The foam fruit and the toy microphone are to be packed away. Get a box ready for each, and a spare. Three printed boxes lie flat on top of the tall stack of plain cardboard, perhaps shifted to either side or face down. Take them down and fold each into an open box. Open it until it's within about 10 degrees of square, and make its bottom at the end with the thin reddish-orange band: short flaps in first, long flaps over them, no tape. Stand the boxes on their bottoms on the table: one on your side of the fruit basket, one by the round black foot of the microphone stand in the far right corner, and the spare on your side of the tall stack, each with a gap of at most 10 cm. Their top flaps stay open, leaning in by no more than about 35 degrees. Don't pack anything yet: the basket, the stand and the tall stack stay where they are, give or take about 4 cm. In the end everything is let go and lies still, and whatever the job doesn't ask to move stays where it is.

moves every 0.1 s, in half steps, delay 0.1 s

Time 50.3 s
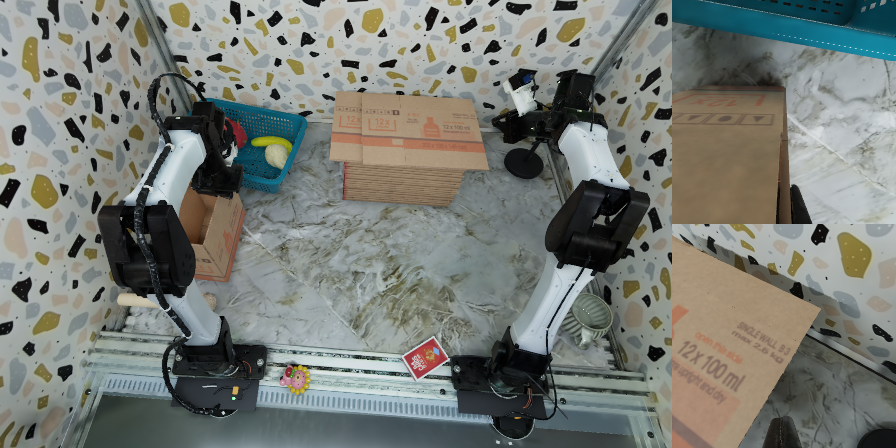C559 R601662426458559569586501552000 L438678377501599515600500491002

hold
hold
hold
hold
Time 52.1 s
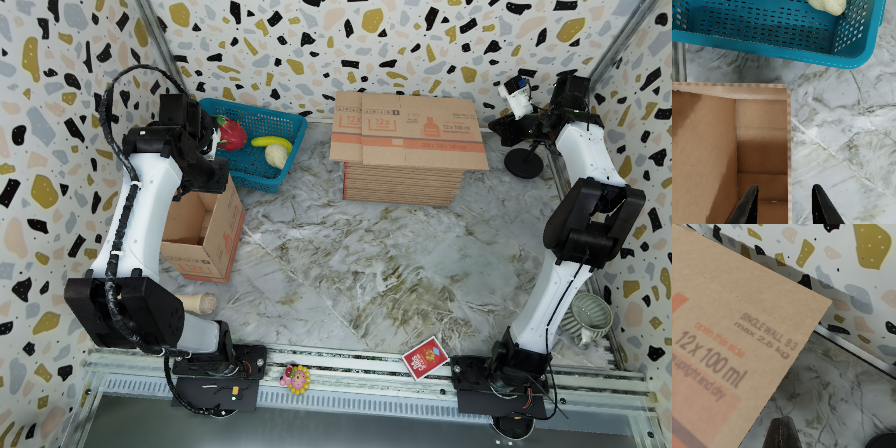C559 R600666426455560566583502556000 L437656371501591542600503491029

R493492499504490500500 L565464551528516488494
R493492499505490502500 L570468558527516487494
R492492497505490502500 L583470565527518487500
R493492499503492503500 L570472558523514488500
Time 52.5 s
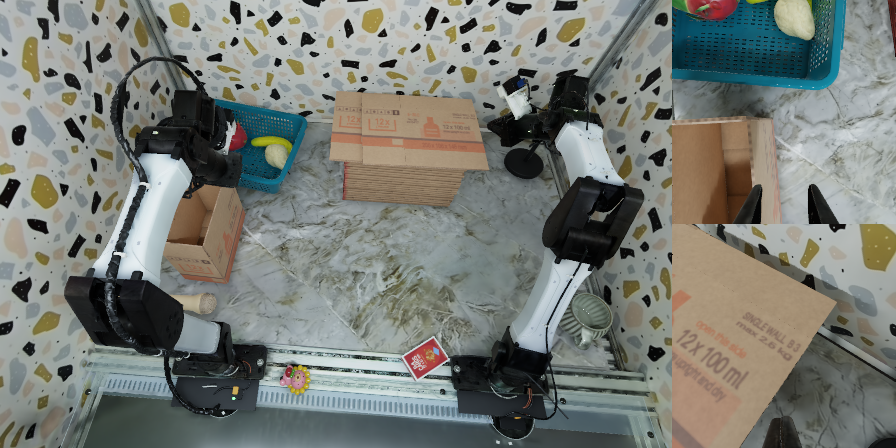C559 R599666427453560565582502558000 L446655375508587548598501482024

R493494499503492503500 L567468561523512488500
R493496499503492501500 L571460566527514487500
R495494498503490501500 L585456573528516484500
R495492498503490503500 L571458561526514485500
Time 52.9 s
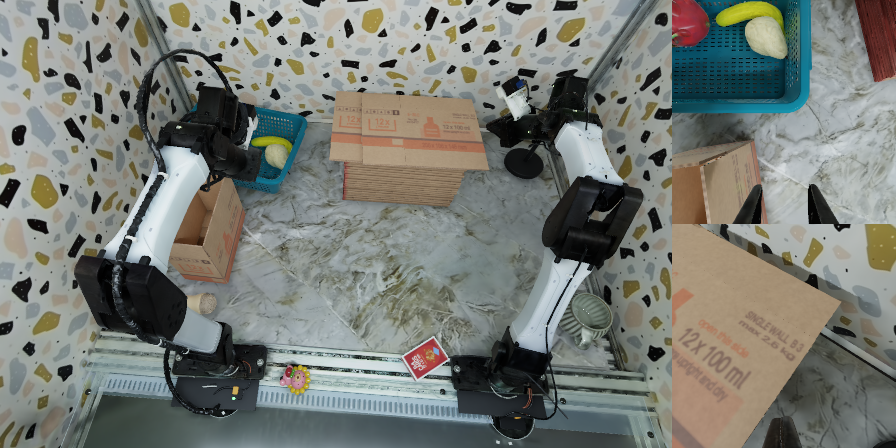C559 R599667427452560564581502559000 L456656381513586550596500474024

R493492499503490503500 L571456561526514485492
R495494498503492503500 L575454564528516484492
R495494498503492503500 L588452571530518483495
R496492500505492502500 L577454559525516483500
